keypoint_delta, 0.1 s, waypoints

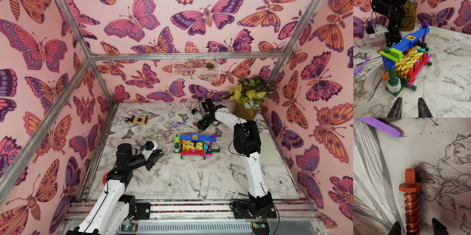R 155 858 618, -25 94 23, 66 0 75, 34. L -90 704 344, 83 28 48, 50 -1 -87, 22. Camera 885, -1 78 63, 100 2 0

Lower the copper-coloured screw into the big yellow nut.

R496506500498500496503500503 L500499500498500504503501496
